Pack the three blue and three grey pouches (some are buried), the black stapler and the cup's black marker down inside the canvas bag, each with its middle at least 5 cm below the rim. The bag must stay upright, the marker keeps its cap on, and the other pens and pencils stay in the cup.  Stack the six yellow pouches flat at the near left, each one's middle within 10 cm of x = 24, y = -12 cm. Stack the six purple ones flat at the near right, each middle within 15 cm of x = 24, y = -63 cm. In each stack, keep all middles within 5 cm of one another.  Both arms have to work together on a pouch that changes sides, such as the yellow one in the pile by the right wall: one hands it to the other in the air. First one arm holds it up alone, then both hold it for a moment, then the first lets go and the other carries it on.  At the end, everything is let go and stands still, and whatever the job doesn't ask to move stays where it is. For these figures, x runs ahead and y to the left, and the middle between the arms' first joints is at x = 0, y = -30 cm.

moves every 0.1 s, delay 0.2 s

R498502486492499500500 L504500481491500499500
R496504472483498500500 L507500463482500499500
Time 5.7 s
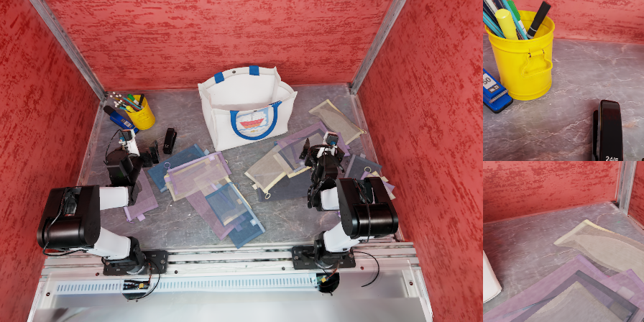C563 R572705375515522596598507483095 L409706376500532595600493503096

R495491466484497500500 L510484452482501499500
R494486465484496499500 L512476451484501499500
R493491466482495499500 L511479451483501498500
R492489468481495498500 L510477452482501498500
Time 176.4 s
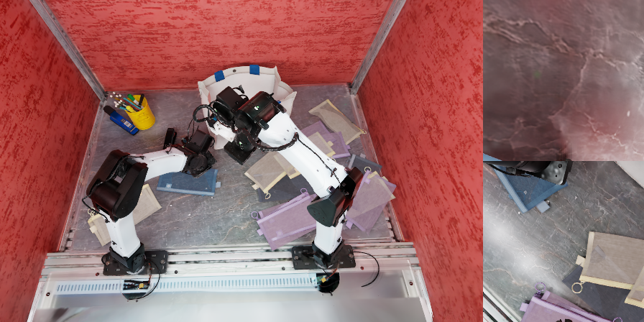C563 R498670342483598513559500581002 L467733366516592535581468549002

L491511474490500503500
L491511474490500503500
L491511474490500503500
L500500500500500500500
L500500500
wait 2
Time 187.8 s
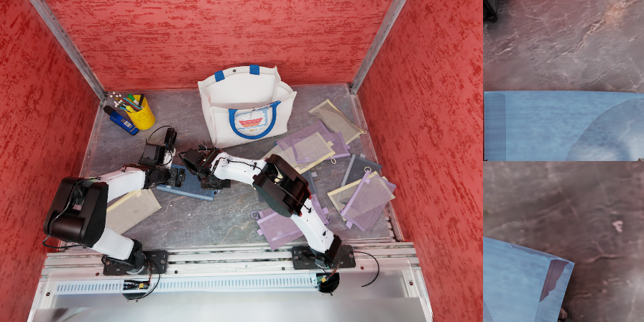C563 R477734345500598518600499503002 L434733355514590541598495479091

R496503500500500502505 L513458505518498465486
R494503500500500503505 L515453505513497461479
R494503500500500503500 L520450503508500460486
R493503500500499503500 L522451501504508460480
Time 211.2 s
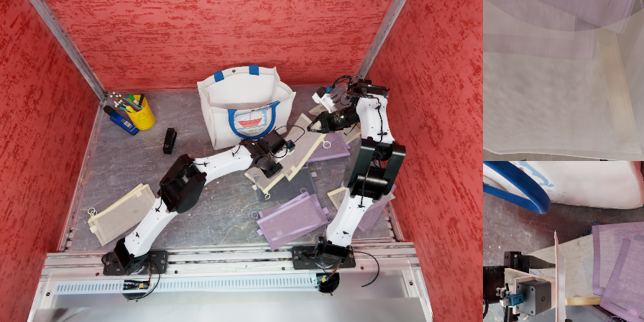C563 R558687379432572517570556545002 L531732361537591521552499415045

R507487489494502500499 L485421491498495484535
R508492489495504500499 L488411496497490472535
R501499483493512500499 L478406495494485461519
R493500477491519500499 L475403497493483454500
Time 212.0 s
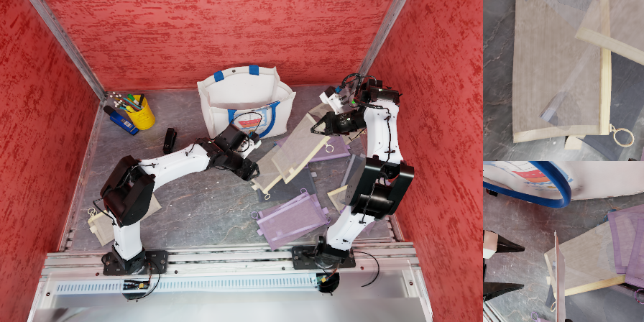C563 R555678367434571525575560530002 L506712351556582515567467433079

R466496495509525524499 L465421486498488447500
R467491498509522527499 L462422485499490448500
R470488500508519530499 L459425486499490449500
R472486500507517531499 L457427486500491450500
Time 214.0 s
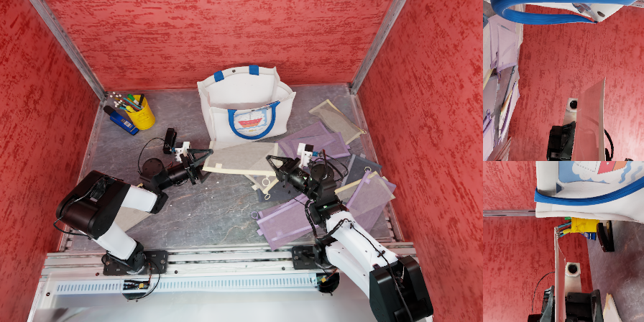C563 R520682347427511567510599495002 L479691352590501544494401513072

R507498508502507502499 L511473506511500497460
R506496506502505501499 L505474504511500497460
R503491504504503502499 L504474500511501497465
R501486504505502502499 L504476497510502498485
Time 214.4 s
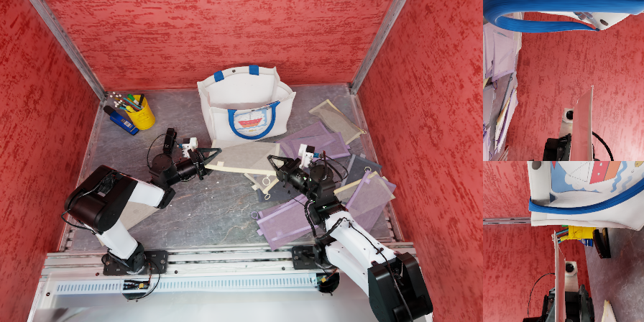C563 R521684348430512570510599493002 L484691356589501546494401513025

R500486502505501502499 L505478496509502498500
R500487502505501502499 L505479496509502498500
R499487502505500501499 L505480495508502499500
R499489502504500501499 L504482495507502499498
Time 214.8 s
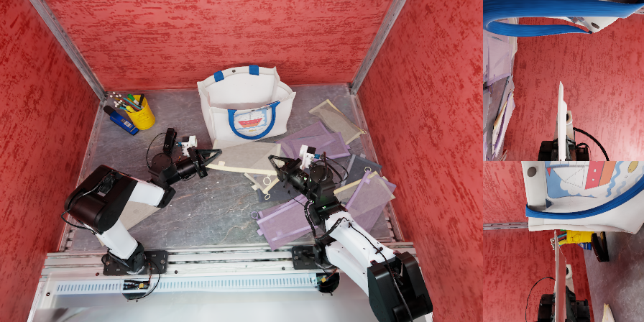C563 R522684349432512572510599492002 L483689357588499547493401510002

R499491501 L504486495506502499498
R499495501 L504491495504503499498
R499497501 L505493495503503499498
R499497501 L505493495503503499498
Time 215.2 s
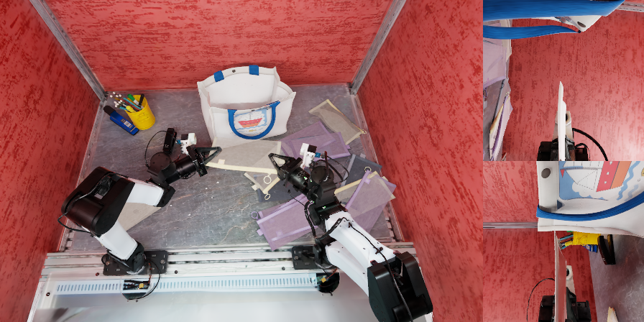C563 R522682349432509572509600496002 L483687357588497548493400506002

R499498501 L505493495503503499498
R499498500 L504493495503503499498
R499498500 L504494495503503499498
R498500499499499500539 L504494495502503499498
R497502498498498499539 L504494495502503499499
R502509489495494498535 L502494496502502499499
R507520479490491497511 L497494503
R527523469490493496505 L497499501501500501499
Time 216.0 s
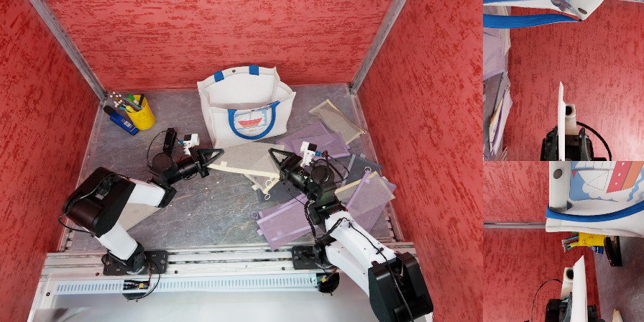C563 R522679349432505573507600499042 L486686355590496544493400505002

R544530462488495494500 L498503500501501502499
R551540490484503478540 L483513489501503510499
R547550519479507465540 L468524479502506518499
R536557538471501457524 L446528472504506522499
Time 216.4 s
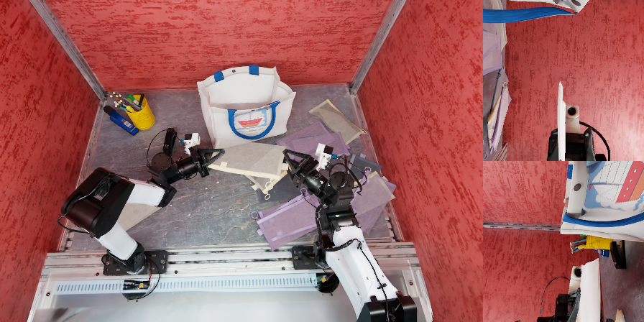C563 R535673344435502576509599505059 L486685354591496541494400503002

R539559538470498455500 L436532468506506523499
R544555529472492455500 L432538468506504522499
R544552521472486456500 L433542468504503520499
R545549514472479458500 L434541469502500516499
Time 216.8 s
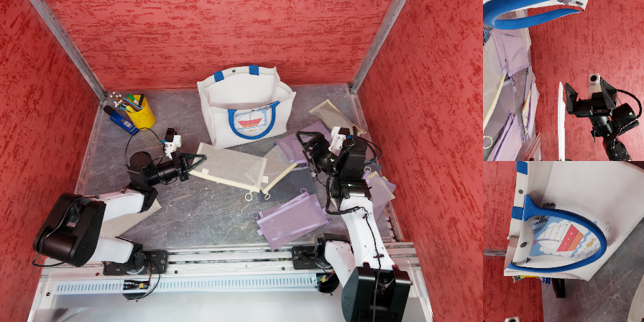C563 R551681364452542577549585484092 L465687348590510542515402490002

R545551507470475461500 L435538469501497512499
R547553498468470465500 L437536468499492508499
R548553492467467468500 L439533468498488504499
R551551485467463473500 L442529467497483500499
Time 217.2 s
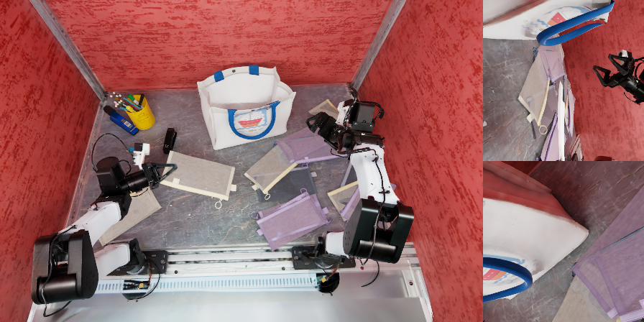C563 R567687379467572562583553482092 L441694343583520553532407484002

R552549479466460476500 L444526467496479496499
R556546476467461481500 L447521465495475494499
R557543477469462485500 L450517465495472492499
R535533474475475495500 L452512464495471491499
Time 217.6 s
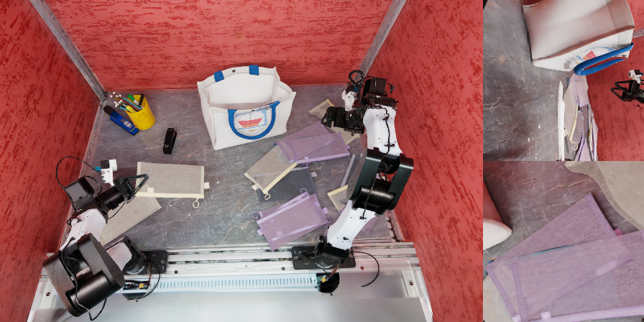C563 R588697389480590538598520502092 L416700336563522574539408494002

R511524472481487502500 L453508464495470491499
R490517466484494507500 L456506462495471492499
R485512470486496509500 L461505460496473493499
R485512472487497509500 L467507460496478493499
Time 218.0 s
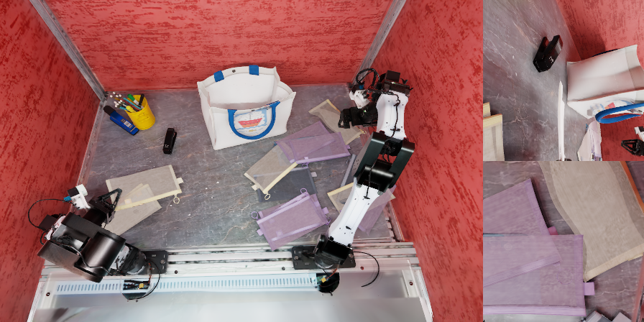C563 R601702391487595528598509516092 L396704327535524591536407511002

R485511472487497509500 L473508461496482493499
R485511473488498509500 L483507468497488494499
R485511474488498509500 L489505475498491495499
R486511475489498508500 L499510486499496493499
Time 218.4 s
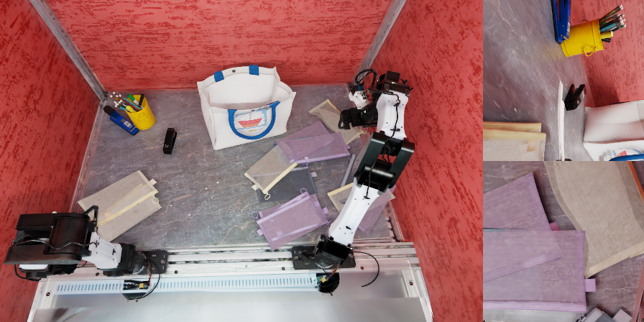C563 R601702390486596526598509517092 L379707314505526596531408523002

R487510478490499508500 L505516494500499492499
R489510481491499507500 L509518499500500490499
R491507486493500505500 L510518500501500490499
R494506490495500504500 L513514501501500489499
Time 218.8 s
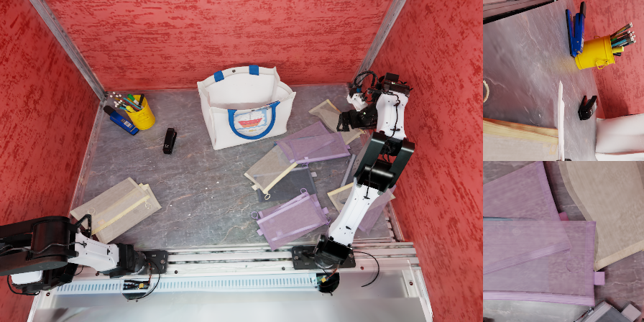C563 R599703388483596522597513518092 L375711309499528596532409527002

R497505494496500502500 L513513501501500490499
R499504497 L512509501500500491499
L512508500500500491499
R501499501 L511507500497501494519
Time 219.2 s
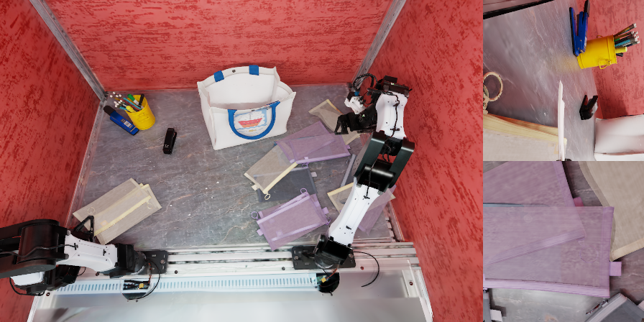C563 R597705384479596516597518518092 L375714309499527596528407526002

R501498502 L510506499495501495519
R501498502 L506511495490501500533
R502498502 L503516492486499503520
R502498502 L502524489484499504515
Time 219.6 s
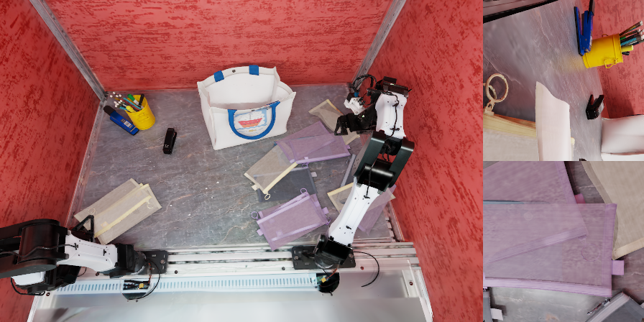C563 R597705384479596516597519518092 L374716309498531595534411530028

R502498502 L500529488483498504506
R501498502 L502530488485498501500
R501499502 L505529488487498500500
R502498502 L505519486489498497500
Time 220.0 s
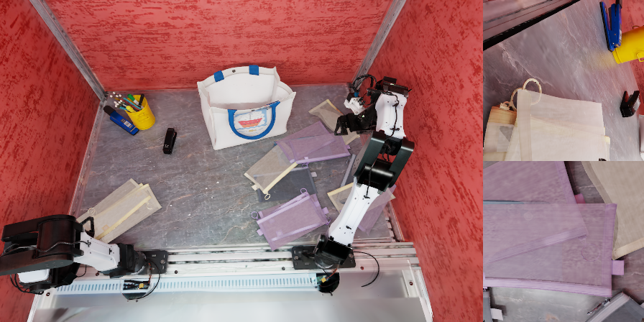C563 R597705384479596516597519518092 L372721306494544590545421541043

R502499501 L503510483491498494500
L503499483492498494500
L502490484492498494500
L508478490490498495508
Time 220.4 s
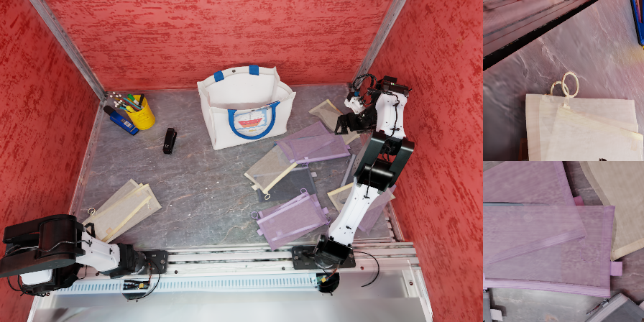C563 R597704385479596516597518518092 L369725302489553584549429551043

L512469494489497495508
L533476515486505493460
L553490534484513489460
L570501547486521485476
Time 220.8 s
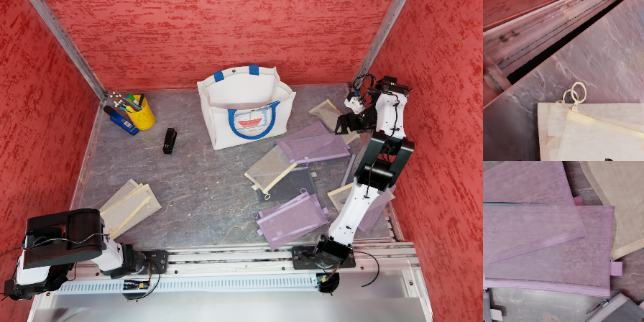C563 R597704385479596516597518518092 L366715298481563576557445560030

L575507545488521483500
L574507538489520483500
L571504534489520484500
L570502529489520486500
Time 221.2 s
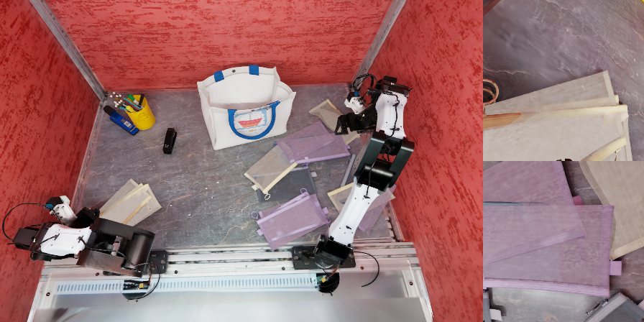C563 R597705385479596516597518518092 L384711316504569572575451543002

L566500526488520489500
L564496524488520494500
L562491525489520499500
L562491525490520504500
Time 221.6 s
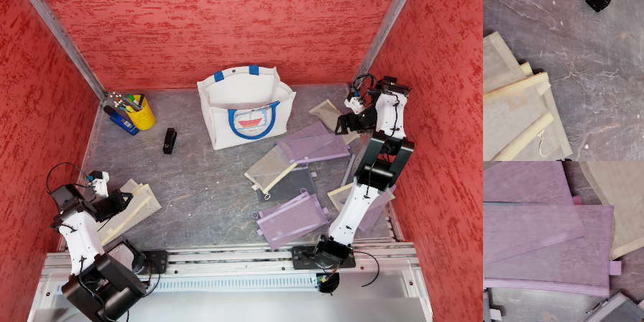C563 R597705385479596516597518518092 L413709328539573557583445513002

L562493525491519507500
L561495525493516512500
L560496526496515516500
L560498527501512519500
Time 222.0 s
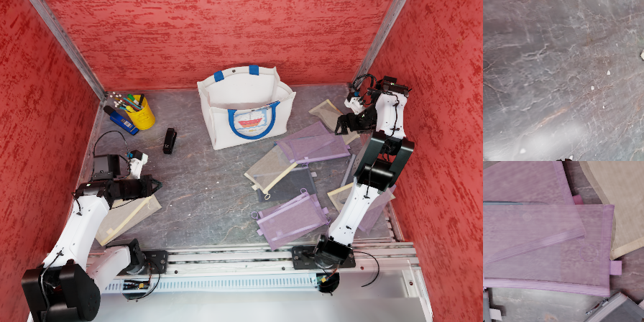C563 R597705384479596516597518518092 L438705335552578536585450485002

L560500528504511521500
L560502528508508522500
L560503530511507523500
L560504530514504522500
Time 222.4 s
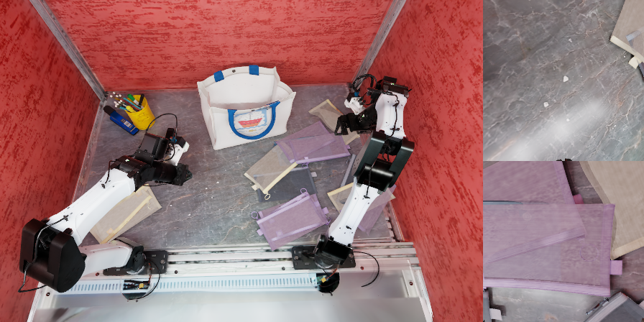C563 R597705384479597516597518518092 L461702341547584527586463464002

L560504531516503522500
L560505531517501520500
L561506532518500518500
L560509532517498516500
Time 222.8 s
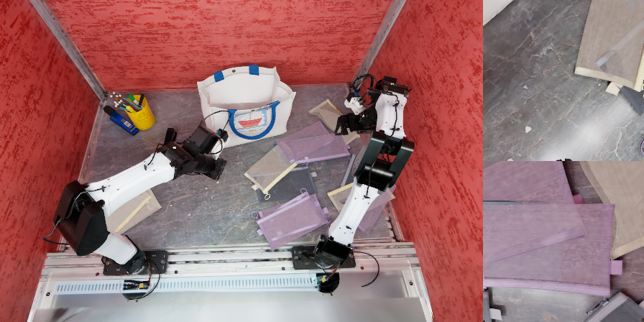C563 R597705384479597516597518518092 L487701348537587532582485446002

L559511531516498514500
L560515533513496509500
L559518533510496505500
L557521540505494499500
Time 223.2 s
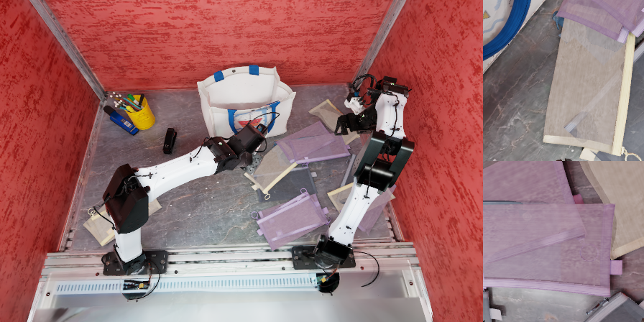C563 R597705384479597516597518518092 L513700356533583545579502439002

L555523545502494494500
L531522534499494496500
L508522517497494500500
L491520506496494503500
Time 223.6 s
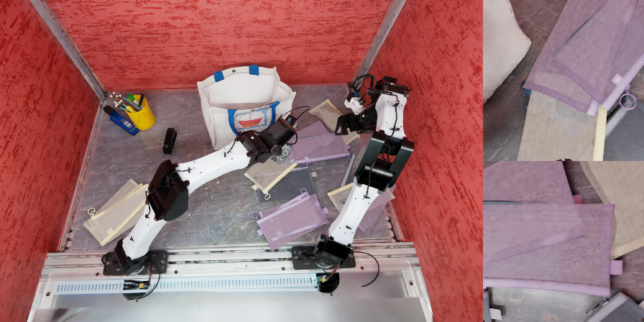C563 R597705384479597516597518518092 L537701368539576552579501439002

L490516505497494503500
L490515506497495503500
L490515506497495503500
L491515505498496503500
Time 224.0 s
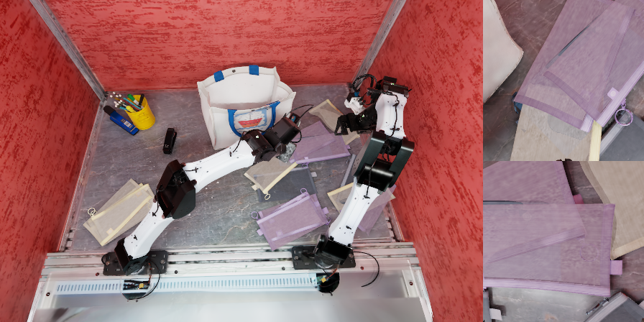C563 R597705384479597516597518518092 L539702369540576551579500439002

L494513504499497503500
L497511502499498502500
L498508500
L499504500
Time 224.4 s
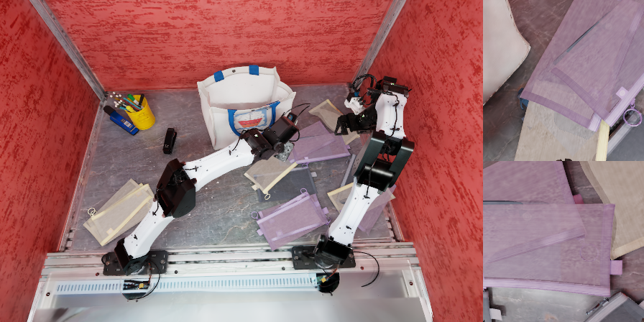C563 R597705384479597516597518518092 L537705371537578551581499442002

hold
hold
hold
hold
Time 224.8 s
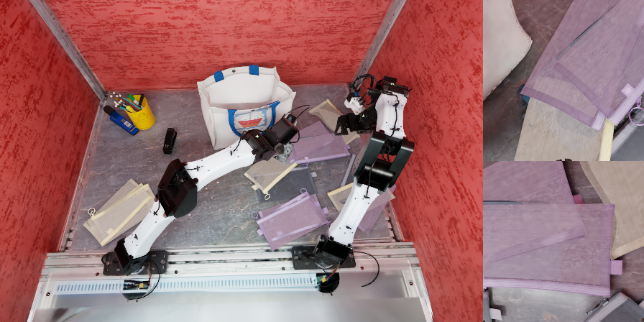C563 R597705384479597516597518518092 L537706371536578551582500443002

R503521512503500498500 L505514507502500499500
R505543524507500495500 L509528514503500497500
R504560524505500496500 L510545517502500498500
R502565523503500496500 L507559518
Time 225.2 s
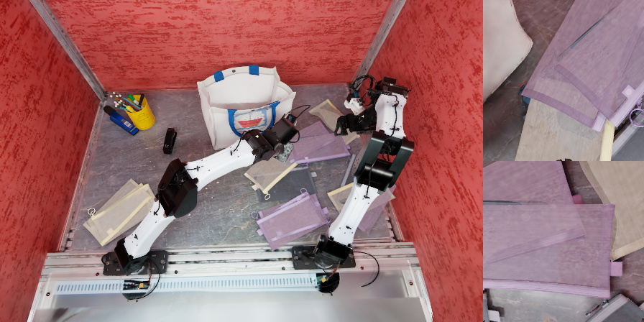C563 R597707385479597516597518518092 L537707372536577552582500443002

R500553518502501498500 L504555517500500501500
R499540510501501499500 L504545514
R500521507 L506528512
R501510505500502499500 L509517510502502498500
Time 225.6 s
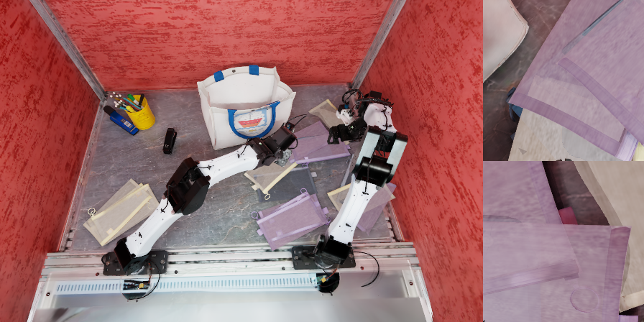C563 R597726387481597516597516519092 L538725376534579552583501444002

R500506504 L507512507501502498500
R500506502 L506512505
R499506502 L504508503
R500506502 L502508501
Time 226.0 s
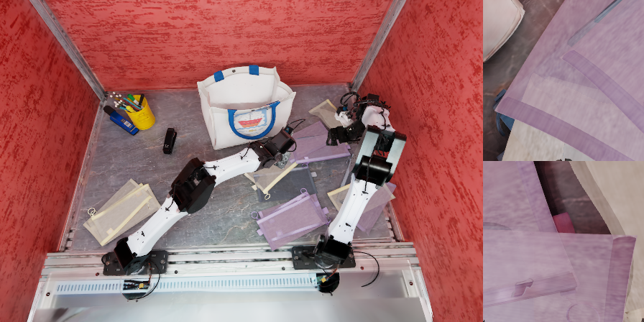C563 R597728388481597517597515519092 L539732378534578552584501445002

R500506502 L501508500
R499506502 L501508500
R500505503 L500508500
R500502503 L500508500
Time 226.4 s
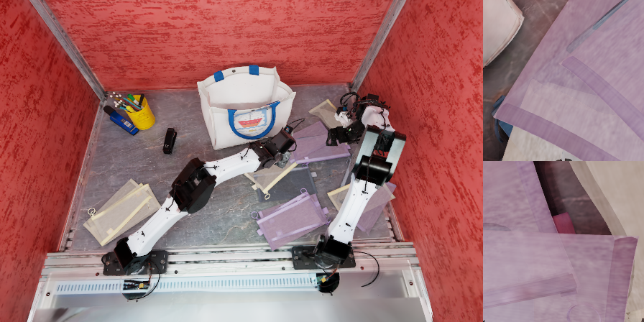C563 R597729388481597516597516519092 L540732379535577553584500445002

R501499504 L500508499
R502497503 L500507498
R501497503 L499507497
R501498501 L498507497
